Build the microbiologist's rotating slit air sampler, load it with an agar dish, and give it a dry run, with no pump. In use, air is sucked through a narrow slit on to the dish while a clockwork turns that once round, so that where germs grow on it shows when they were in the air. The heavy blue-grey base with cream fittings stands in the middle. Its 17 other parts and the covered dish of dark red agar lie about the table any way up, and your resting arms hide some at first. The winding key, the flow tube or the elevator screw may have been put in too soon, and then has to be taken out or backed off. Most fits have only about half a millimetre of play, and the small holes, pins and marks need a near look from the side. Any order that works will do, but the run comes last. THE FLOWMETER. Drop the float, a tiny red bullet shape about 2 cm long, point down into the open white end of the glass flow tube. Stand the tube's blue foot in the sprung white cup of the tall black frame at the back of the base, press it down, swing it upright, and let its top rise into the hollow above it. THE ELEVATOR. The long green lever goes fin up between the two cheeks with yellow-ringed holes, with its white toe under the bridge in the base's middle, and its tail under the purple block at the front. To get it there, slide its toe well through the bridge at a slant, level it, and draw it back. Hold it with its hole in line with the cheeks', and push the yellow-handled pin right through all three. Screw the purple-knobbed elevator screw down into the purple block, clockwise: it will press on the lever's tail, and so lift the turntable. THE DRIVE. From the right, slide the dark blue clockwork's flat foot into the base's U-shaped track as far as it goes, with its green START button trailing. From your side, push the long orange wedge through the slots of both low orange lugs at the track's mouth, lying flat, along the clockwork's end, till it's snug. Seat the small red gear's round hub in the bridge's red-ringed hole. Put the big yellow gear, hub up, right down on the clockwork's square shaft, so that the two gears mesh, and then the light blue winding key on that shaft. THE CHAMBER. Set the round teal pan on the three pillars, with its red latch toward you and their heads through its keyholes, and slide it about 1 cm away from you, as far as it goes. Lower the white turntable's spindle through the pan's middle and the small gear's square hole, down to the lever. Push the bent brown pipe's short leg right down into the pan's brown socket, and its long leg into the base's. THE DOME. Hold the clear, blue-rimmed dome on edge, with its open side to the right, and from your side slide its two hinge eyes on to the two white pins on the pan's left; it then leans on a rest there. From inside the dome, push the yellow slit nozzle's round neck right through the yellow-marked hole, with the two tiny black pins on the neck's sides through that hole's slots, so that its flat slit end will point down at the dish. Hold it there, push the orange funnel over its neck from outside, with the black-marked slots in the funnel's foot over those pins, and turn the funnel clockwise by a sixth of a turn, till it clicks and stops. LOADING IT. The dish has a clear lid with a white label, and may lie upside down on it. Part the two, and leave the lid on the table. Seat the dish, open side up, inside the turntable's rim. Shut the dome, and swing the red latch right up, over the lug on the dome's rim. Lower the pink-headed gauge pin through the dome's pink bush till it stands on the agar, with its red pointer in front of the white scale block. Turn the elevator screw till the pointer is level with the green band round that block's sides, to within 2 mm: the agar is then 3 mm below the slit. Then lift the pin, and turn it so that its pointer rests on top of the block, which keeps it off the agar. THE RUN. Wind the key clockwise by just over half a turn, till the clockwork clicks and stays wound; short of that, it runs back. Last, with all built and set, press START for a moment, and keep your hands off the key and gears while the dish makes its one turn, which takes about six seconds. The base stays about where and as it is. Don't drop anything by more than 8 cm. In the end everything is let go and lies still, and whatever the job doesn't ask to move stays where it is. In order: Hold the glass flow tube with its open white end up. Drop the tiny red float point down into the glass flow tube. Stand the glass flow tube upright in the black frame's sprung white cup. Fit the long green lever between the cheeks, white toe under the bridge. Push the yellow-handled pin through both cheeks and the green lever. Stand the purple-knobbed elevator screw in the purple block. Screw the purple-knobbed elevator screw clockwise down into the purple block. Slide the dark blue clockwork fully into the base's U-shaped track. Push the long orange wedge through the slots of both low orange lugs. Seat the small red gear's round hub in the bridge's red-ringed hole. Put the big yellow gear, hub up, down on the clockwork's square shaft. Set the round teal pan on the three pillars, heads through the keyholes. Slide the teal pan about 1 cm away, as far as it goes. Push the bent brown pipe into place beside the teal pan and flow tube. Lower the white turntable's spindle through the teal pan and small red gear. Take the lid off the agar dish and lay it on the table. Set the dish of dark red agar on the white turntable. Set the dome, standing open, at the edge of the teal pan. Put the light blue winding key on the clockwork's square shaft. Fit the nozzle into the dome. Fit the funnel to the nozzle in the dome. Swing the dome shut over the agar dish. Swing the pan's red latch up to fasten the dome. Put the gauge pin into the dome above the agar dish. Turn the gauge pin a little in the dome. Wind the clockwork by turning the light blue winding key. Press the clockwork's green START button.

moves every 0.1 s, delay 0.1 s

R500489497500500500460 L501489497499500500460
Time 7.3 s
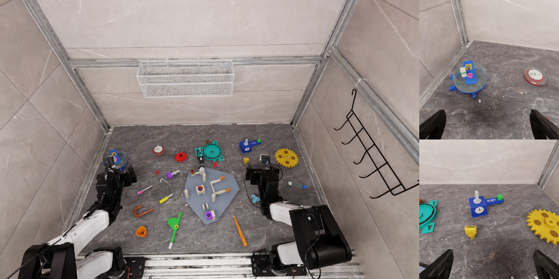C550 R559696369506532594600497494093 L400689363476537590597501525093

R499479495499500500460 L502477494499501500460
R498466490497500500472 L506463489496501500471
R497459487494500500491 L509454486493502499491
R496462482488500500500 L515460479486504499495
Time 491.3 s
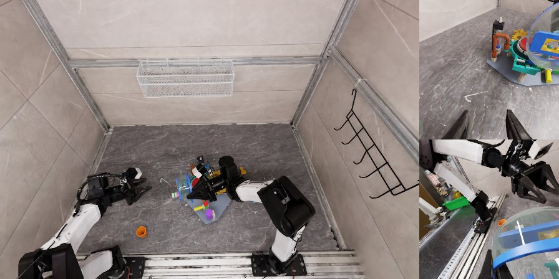C550 R478680324409505460465540584005 L435691344572544554560500420039

R500503502
hold
hold
hold
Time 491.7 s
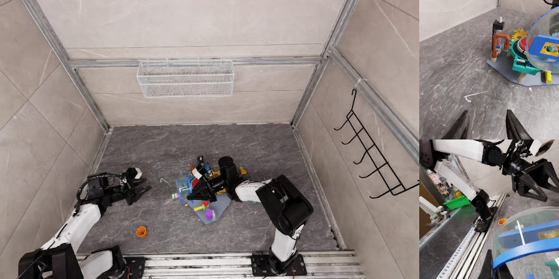C550 R478681324409505459464540584005 L435691344572544554560500420039

hold
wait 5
R500500502
R499499504
R499500505
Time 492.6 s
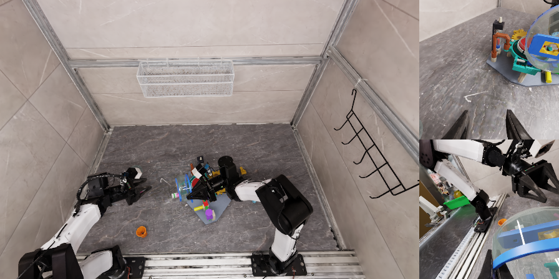C550 R478681325409505458464540584005 L435691344572544554560500420039

R499501506
R499502506
R500503506
R500502506
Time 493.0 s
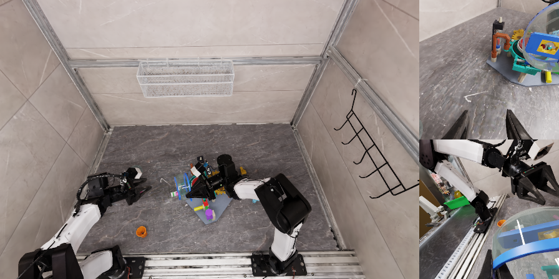C550 R477681326410505457462540584005 L435691344572544554560500420039

R500502505
R501501505
R501501505
R501501505
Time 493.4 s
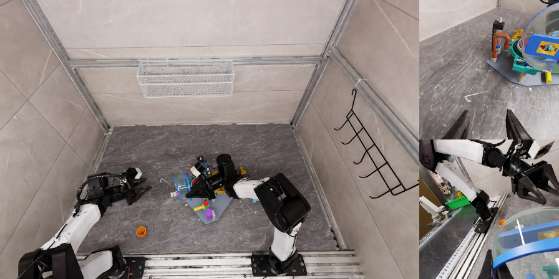C550 R477681326410504457462540583005 L435691344572544554560500420039

R500501505
R500501504
R499501502
hold
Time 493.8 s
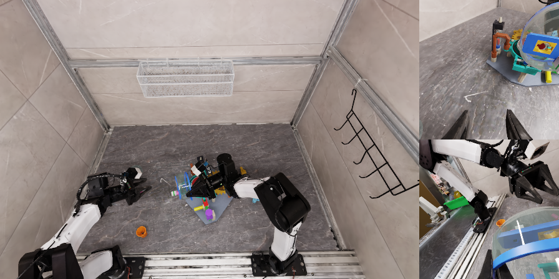C550 R477681327409505458463540584005 L435691344572544554560500420039

R497500506502501499496
R495499510504502498496
R496499510504502498496
R497500508504502499496
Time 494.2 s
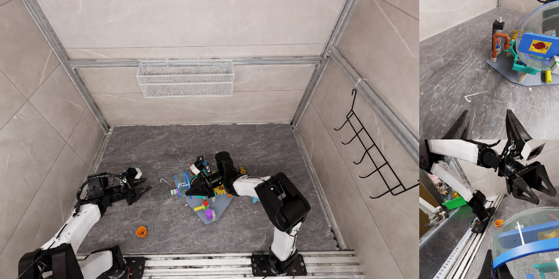C550 R476681329409506458464541584005 L435691344572544554560500420039

R497500507504501499496
R496500508504501498496
R496500509504501498496
R498501503502500499496
